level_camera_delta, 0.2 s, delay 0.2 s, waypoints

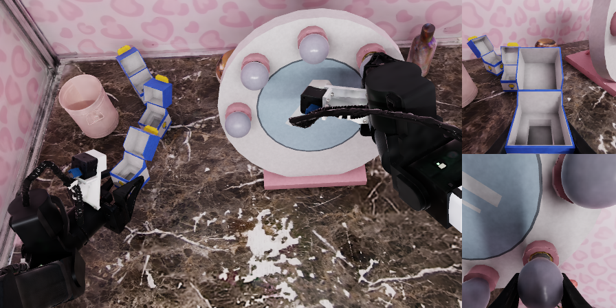R 139 596 446, 1 37 93, 5 -93 37, 41. L -287 753 376, 48 29 82, 87 -7 -49, 46. Camera 856, -12 87 47, 99 13 0

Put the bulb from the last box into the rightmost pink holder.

R499516500495489476495 L474499517504501503498
